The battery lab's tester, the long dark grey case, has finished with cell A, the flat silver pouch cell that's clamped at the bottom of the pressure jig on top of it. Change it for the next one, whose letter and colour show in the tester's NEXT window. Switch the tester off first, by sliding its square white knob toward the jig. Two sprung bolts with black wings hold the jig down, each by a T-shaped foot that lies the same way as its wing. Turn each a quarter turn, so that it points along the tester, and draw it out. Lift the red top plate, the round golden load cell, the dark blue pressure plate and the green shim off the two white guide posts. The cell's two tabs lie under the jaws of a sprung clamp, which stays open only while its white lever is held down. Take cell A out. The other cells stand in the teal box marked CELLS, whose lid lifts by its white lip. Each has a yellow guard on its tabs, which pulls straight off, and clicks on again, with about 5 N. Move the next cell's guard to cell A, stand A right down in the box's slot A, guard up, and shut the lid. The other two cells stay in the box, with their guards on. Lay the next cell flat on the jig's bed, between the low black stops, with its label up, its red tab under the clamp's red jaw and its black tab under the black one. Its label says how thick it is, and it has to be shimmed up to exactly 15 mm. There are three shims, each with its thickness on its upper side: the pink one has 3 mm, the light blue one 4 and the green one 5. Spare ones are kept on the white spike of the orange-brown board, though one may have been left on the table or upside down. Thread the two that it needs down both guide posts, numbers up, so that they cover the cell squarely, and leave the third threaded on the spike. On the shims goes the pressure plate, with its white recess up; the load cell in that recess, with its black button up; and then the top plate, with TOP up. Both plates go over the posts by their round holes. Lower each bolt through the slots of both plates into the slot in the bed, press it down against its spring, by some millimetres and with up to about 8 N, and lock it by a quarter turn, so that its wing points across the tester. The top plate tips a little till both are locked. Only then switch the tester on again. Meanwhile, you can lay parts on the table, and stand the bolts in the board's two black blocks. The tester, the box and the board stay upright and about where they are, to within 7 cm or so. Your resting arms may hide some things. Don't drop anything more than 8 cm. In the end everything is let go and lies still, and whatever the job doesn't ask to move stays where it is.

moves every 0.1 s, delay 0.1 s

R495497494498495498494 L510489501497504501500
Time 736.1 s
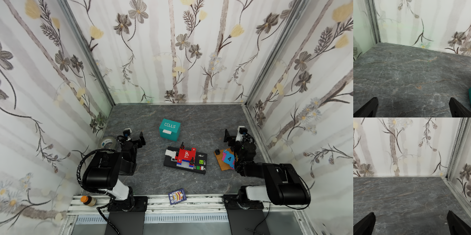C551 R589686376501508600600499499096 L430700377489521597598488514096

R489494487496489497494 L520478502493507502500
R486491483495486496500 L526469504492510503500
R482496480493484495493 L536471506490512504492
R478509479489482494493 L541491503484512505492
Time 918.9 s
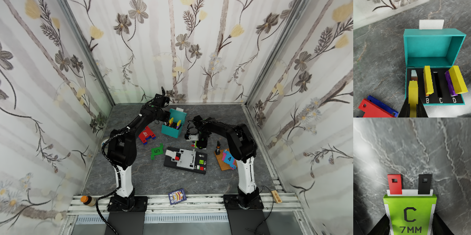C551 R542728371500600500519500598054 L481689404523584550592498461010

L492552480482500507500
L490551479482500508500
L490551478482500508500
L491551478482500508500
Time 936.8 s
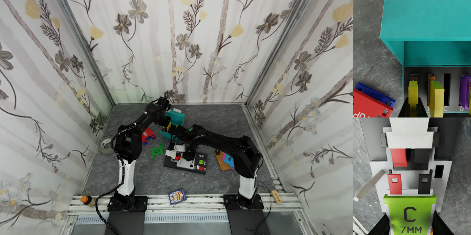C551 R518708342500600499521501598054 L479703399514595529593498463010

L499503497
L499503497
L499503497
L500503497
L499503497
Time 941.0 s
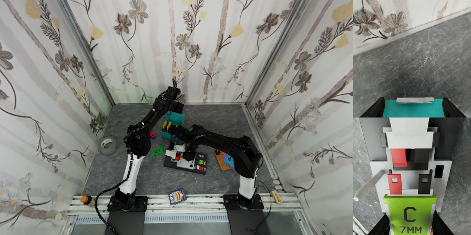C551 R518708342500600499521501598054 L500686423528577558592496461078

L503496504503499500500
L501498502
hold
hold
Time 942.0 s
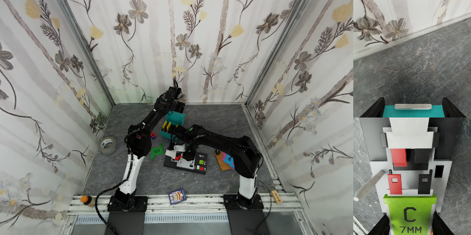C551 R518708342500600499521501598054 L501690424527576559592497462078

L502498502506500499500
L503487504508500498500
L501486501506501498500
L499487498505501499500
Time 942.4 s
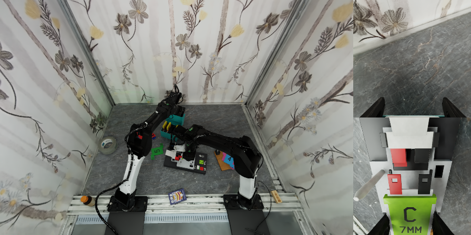C551 R518708342500600499521501598054 L502695425527574562592498462078

L498489495503501499500
L497492494
L497495493
L497494492
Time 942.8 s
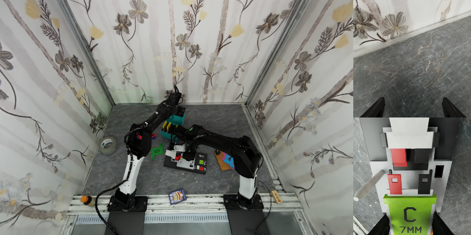C551 R518708342500600499521501598054 L502695426527572564592498462078

L496494492
L496494491
L496494491
L496494491
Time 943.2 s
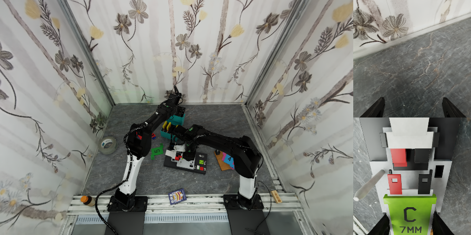C551 R518708342500600499521501598054 L502695426528571565592499462078

L496494491
L496494492498500501495
L497495494498500501495
L498496496499500501495
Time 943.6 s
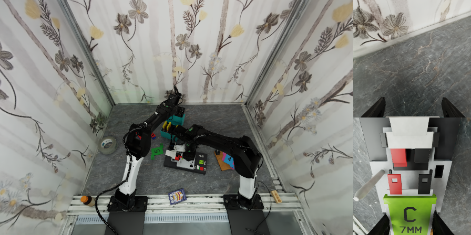C551 R518708342500600499521501598054 L501695425527572564592499462075

L499497498500500500495
L500498500500500500495
L501498501501500500495
L501498501501500500495
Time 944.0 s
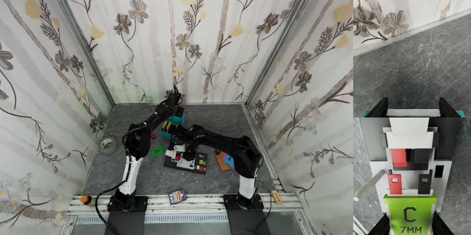C551 R518708342500600499521501598054 L501694424527573563592499462068

L501498501501500499495
L501498501501500499495
L502499501501500499495
L502499501501500499495
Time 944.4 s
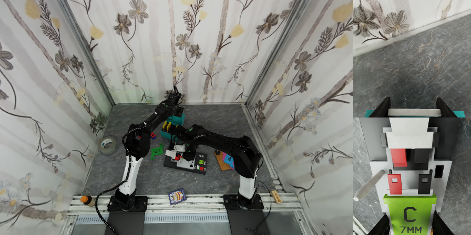C551 R518708342500600499521501598054 L500694424526573563593500462061

L502499501501500499495
L501499501501501499495
L501498501500501499495
L501499501500500500495
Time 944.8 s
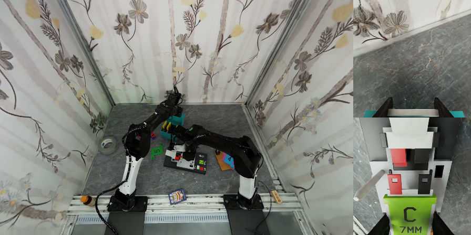C551 R518708342500600499521501598054 L501694424527573564592500462056

L501498501500500500495
L501498501500500500495
L500498501500500500509
hold
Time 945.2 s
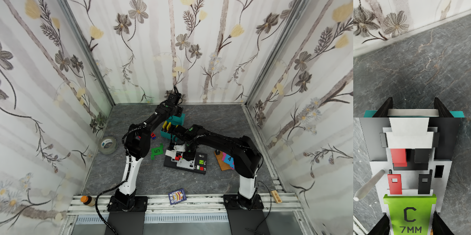C551 R518708342500600499521501598054 L501694424527573564592500462056

L501498501
L500498501
L501499501
L501499502
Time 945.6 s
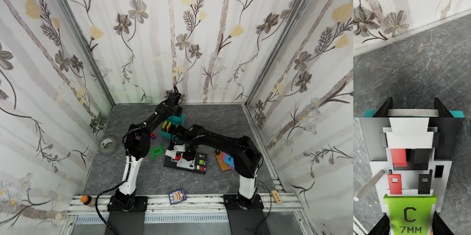C551 R518708342500600499521501598054 L501694423526573563593499462056

L501500502
L501500502
L501500503
L501500503
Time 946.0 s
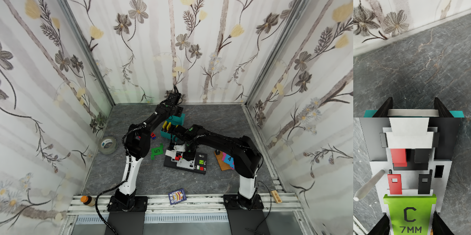C551 R518708342500600499521501598054 L500694423526573563593499462056

L501500502
L501500503
L501500503
L499496498500500500500
L497491493499500500500
L495488488498500501500
L493485484496500501500
L491482478495500502500
L489479473494500502500
L485478466493500503500
L483479461492500503500
L481483456491500504500
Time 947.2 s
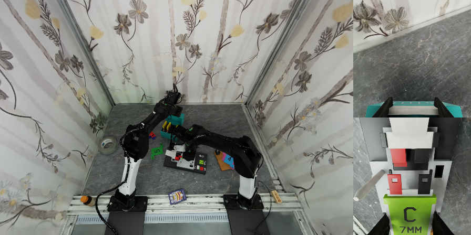C551 R518708342500600499521501598054 L499690419526576560592499462056

L480488453490500504500
L479495452490500505500
L478501451489499505500
L479508451489499505500
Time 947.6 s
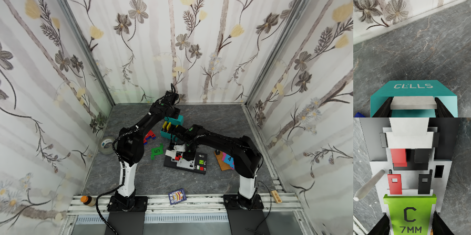C551 R518708342500600499521501598054 L494685407524580555592499461056

L479514451488499506500
L479522453487499506500
L480529454487499506500
L480537456486499506500
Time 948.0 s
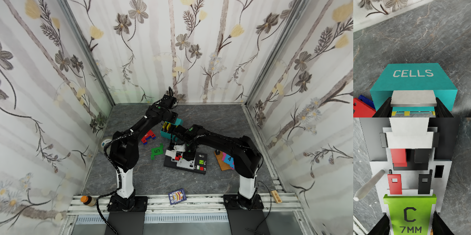C551 R518708342500600499521501598054 L490686399522583551592499461056

L481542458486499507500
L485539467487499506500
L486542469487499506500
L487543472487499506500
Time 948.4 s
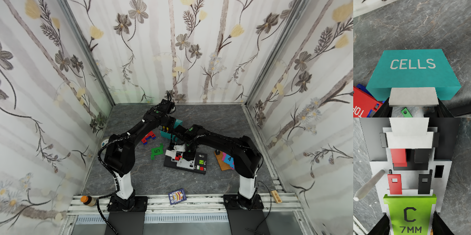C551 R518708342500600499521501598054 L487690392521585547592499461056

L487543472487499506500
L488540475487499506500
L489535478489499505500
L490534479490499505500
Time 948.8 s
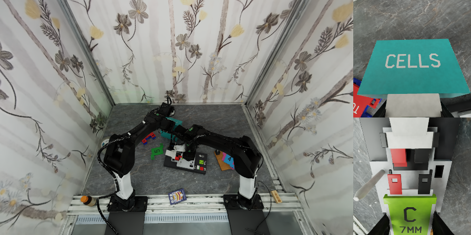C551 R518708342500600499521501598054 L486695389519588544592499461056

L490535479490499505500
L490534480490499505500
L491530483491499505500
L492530483491499505500
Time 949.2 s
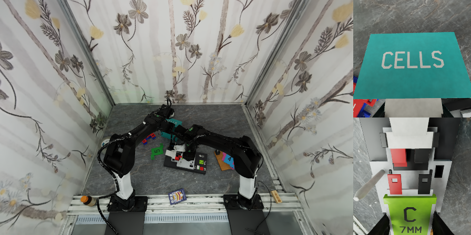C551 R518708342500600499521501598054 L485698387518589541592499461056

L492531483491499505500
L492531483491499505500
L492530484492499504500
L492528485492499504500
